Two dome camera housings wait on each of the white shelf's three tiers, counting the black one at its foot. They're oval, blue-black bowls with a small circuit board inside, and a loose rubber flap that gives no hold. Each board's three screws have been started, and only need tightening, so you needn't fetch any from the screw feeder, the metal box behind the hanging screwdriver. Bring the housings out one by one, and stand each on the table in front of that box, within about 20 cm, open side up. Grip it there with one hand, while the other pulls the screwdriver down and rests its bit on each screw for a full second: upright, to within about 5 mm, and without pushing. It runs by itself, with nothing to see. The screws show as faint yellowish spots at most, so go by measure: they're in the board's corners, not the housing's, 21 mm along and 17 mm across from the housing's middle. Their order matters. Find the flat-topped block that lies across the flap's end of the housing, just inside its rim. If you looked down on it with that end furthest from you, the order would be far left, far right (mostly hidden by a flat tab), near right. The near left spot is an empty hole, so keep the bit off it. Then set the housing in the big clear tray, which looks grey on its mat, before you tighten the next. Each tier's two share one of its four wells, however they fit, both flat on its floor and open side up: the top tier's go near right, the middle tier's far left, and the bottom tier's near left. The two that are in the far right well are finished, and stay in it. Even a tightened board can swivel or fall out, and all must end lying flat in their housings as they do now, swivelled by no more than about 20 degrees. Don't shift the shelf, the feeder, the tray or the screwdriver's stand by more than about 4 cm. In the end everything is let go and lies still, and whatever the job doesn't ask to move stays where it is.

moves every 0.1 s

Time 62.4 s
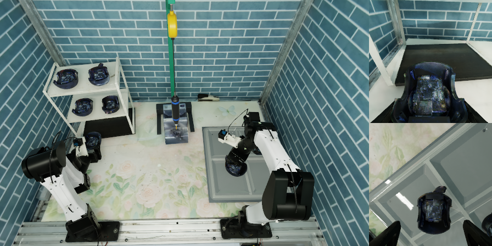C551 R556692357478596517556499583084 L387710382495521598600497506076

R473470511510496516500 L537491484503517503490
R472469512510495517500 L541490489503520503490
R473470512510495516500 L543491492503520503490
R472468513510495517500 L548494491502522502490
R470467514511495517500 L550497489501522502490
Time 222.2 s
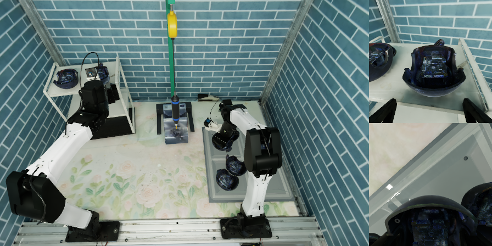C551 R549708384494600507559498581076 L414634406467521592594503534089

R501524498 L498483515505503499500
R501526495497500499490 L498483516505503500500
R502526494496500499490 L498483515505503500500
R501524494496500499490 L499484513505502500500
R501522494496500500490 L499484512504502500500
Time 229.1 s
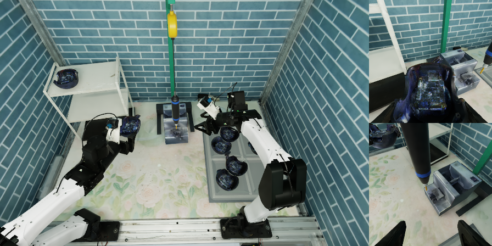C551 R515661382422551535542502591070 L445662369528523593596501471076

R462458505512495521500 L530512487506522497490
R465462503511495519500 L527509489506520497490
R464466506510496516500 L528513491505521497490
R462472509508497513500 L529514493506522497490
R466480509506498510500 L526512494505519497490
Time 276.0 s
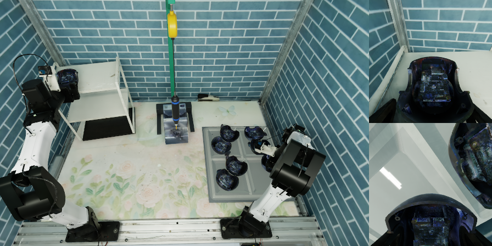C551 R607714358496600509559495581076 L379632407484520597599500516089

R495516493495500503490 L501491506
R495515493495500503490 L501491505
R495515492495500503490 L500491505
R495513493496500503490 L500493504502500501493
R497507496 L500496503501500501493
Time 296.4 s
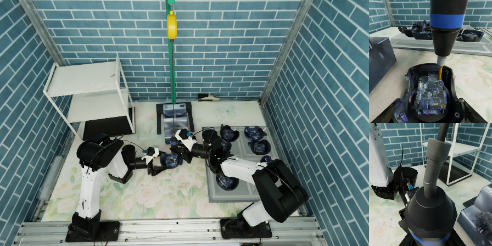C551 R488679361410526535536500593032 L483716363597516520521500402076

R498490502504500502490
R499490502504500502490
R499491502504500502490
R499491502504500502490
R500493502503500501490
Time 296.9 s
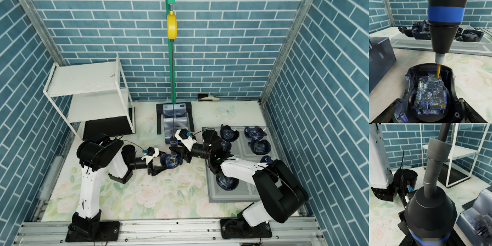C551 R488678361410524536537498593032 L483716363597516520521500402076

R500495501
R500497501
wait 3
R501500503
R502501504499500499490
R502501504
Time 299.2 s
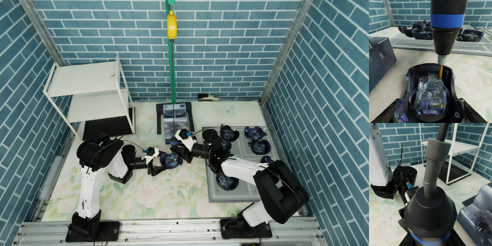C551 R488679361410527536537500593032 L483716363597516520521500402076

R499503500
R500503500
R500503499
R500503499
R500503499
R500503499
R500503499
R501503499
R501503500
R501503499
R500503499
R500503499
R501503499
R501502499
R501502499
R501502499
R501502499
R501502499
R500502499
R500502499
R501502499
R501502499
R501502499
R500502499
R500502499
R501502499
R499491502505500503490
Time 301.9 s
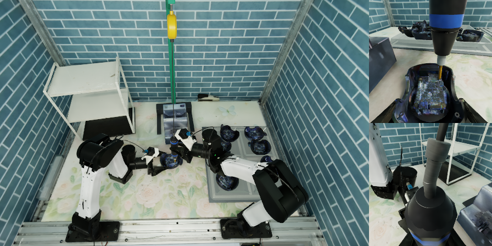C551 R488679362410527535537500593032 L483716363597516520521500402076

R497480505510500506490
R490473505511500507490
R483467507512500508490
R477469505510500507490
R474472504509500507490
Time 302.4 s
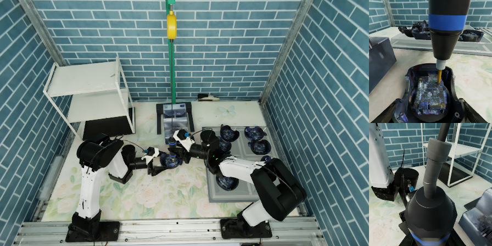C551 R485679361410525535535499593032 L483716363597516520521500402076

R476473504509501506490
R480476505508502506490
R483478506507502505490
R485480506506502505490
R486482505505502504490
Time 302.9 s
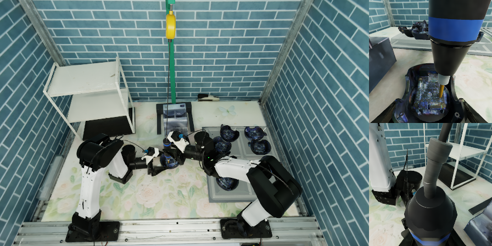C551 R480679360410525535536498593032 L483716363597516520521500402076

R487484504504502504490
R489486504503501503490
R491489504502501502490
R492489504502501502490
R493489504503500502490
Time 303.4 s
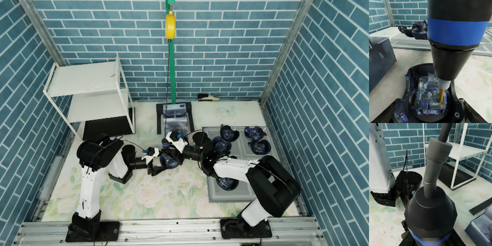C551 R479679360410525536537498593032 L483716363597516520521500402076

R493489504503500502490
R493489503503500502490
R493489503503500503490
R493489503503500502490
R494489503503500502490
R495489503503500502490
R497489503503500503490
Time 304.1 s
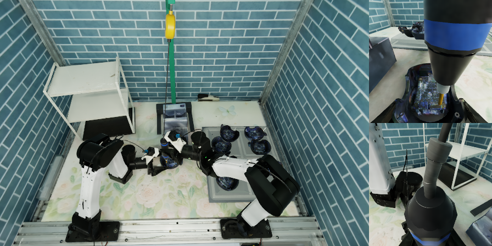C551 R478679360410526535536499593032 L483716363597516520521500402076

R498489503503500503490
R499490502503500503490
R499491502503500503490
R499492502503500502490
R499493501
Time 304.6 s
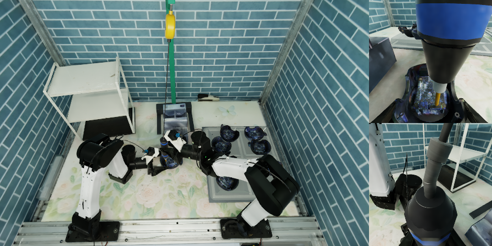C551 R478678360410524536536498593032 L483716363597516520521500402076

R500495501
R500497500
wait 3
R500500499
R500502498499500500490
R500502498
R500502498
R501504497498500499490
R501507497497500498490
R502510496496500497490
R502513496495500496490
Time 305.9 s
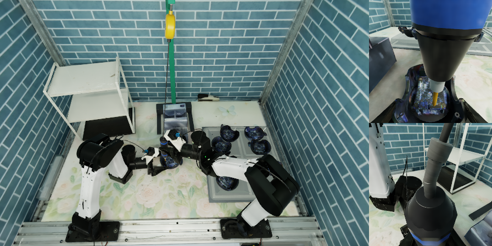C551 R477677360410523536537497593032 L483716363597516520521500402076

R502513496495500496490
R502511496495500496490
R502510496496500497490
R502508497497500497490
R502507497497500498490
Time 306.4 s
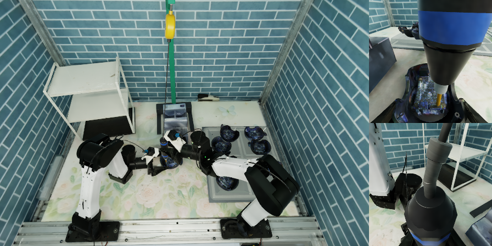C551 R477678360410525536537498593032 L483716363597516520521500402076

R502507497497500498490
R501506497498500498490
R501504497
R501503498
R501503498
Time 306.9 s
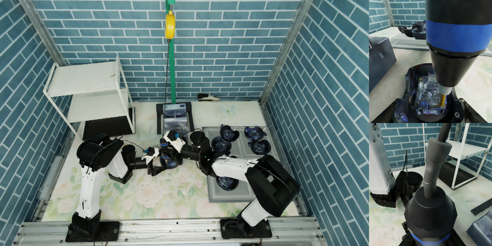C551 R478679360410527536537499593032 L483716363597516520521500402076

R501503499
R501503499
R501503499
R501503499
R501503499
R501503499
R501503499
R501503500
R501503500
R500503500
R500502500
R500503500
R500503500
R500503500
R500502500
R500502500
R500502500
R500502500
R500502500
R500502500
R500502500
R500502500
R500502500
R500502500
R500502500
R499491502503500503490
R497481504507500507490
R497469505508500507490
R498457507508500507490
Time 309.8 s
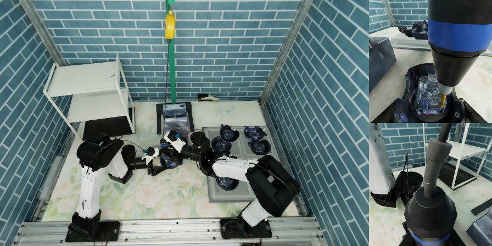C551 R478679359410527536537499593032 L483716363597516520521500402076

R502447517506500506490
R507438527505500505490
R511432533505500504490
R509443524506499504490
R509448521506497504490
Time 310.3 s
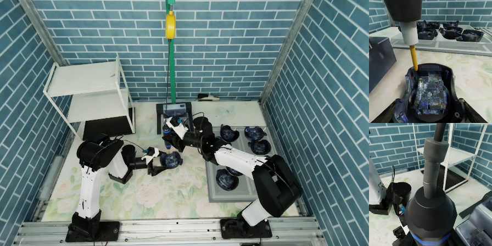C551 R481669369412529537539501592032 L483716363597516520521500402076

R511452524505497503490
R513448531505497503490
R510455528506498504490
R509459527506497503490 L500500500
R510461528505497502490 L500499500
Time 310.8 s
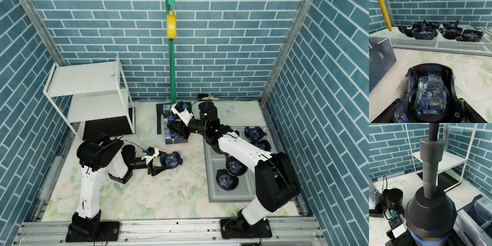C551 R485660379412531536538503592032 L483716363597516520521500402076

R510458531505497502490
R512458529506498503490
R510462523506498503490
R506469514506498503490
R503473508506498503490
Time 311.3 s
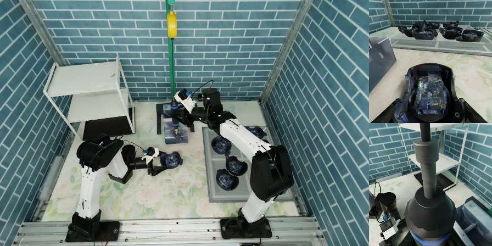C551 R488655387412533534538505592032 L483716363597516520521500402076

R502475505507498504529 L500499500500500500515
R501475505507499504529 L500499501500500500515
R501473507508499504519 L500497501501500500511
R501473507509499504500 L500491507504499498500
R501475507509499504500 L500492507504499498500
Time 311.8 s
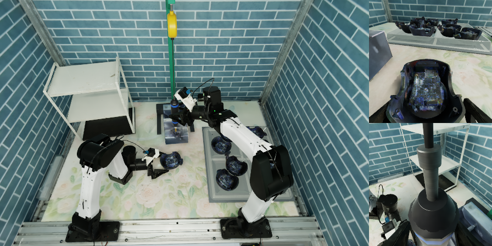C551 R489652388411532534537504593059 L483718361597518519520496402089

R501483504506500503500 L500491507504499498500
R511490498505500502533 L489489504504499498500
R522494493503500501533 L478487502504499498500
R529500485501499498517 L467481498504499499500
R531506477500497495500 L458474500505498499500
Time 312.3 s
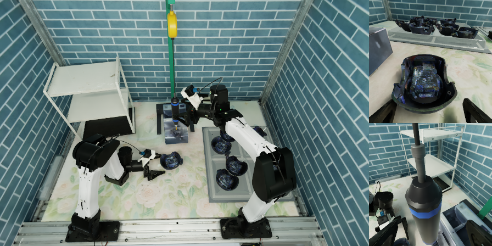C551 R495649389411529536537500593091 L477718359596519519521493402089

R527511471498496493500 L458469501506497499500
R514521469495494488500 L459466502509493499500
R503531469492492484500 L460463502514489501500
R498531473491493484500 L468463505517489501500
R494530474492492482500 L466463509519486503500
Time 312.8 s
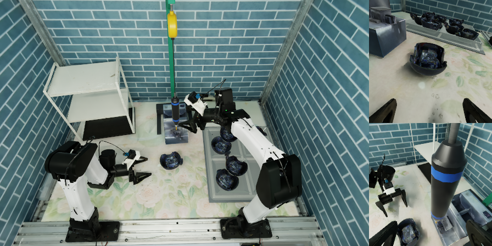C551 R500654381413540528530498595091 L461713353592524529534483408089

R494535475492493479500 L463464512519483504500
R495535479492494481500 L466466514519484504500
R497539478491495479500 L464465515518483506500
R498539477492495478500 L461466514517481507500
R498533479493495480500 L465468513517483507500
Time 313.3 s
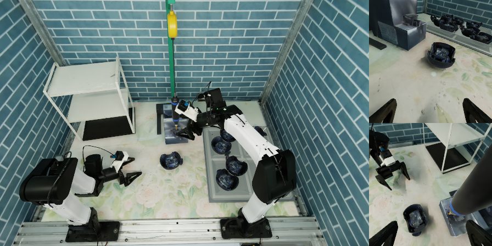C551 R496663374421559518521498598091 L448708352582528549554485417089

R498536477493494478500 L462470512515483507500
R499538476493494476500 L459471511513482508500
R498542472493493473500 L461471511513483508500
R498545469494492471500 L469473509513487508500
R500545470495492470500 L482481509511493507500
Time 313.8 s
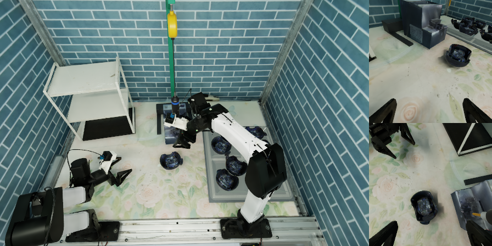C551 R491674366437578508510498600091 L437704351570531564570487430089

R502544471496492469500 L487483510512496506500
R504543472496492469500 L491481512514498506500
R505542473497492468500 L491478514516498507500
R504544479498492469500 L491476515517499507500
R503544485499491469500 L491475516518499507500
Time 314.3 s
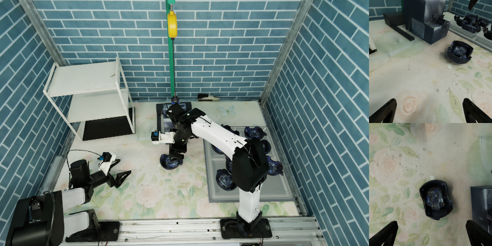C551 R487689359464593500496498600091 L436705350568534565572486432089

R507534490499494476500 L492476515517499506500
R508529497500494480500 L495478514515500505500
R509523500500495484500 L496481512512500504500
R505521503500494485500 L497485510509500503500
R504522500499494486500 L498490507506500502500
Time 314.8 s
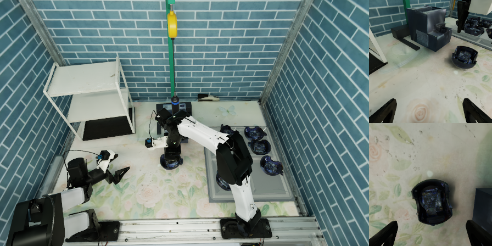C551 R484698362480598501489497599091 L434700354567529569572498431089

R505520497499494487500 L499496503
R508515494498496489500
R508512494498496490500
R508511495498497491500
R507512495498497491500
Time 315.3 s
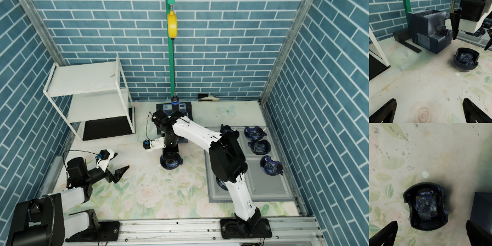C551 R483702364484599502486496599091 L434699354566528570572500431089

R507513494497497491500
R507513494497496491500
R507510493497497492500
R509508491497497492500
R510506489497498492500
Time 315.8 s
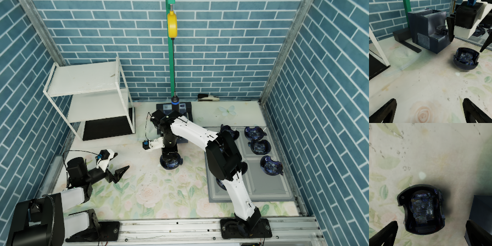C551 R482704365486599502484496599091 L434699354566528569572500431089

R510506489497498493500
R510507489497499493500
R509507489497499493500
R508506490497499494500
R507506492498499495500
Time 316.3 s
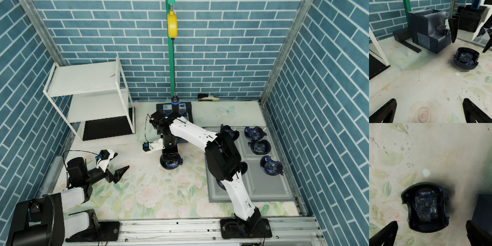C551 R483705364490600500482498598091 L434699354566528569572500431089

R505504495498500497500
R504503498
R502502498
R501502499
R501502500
R501502500
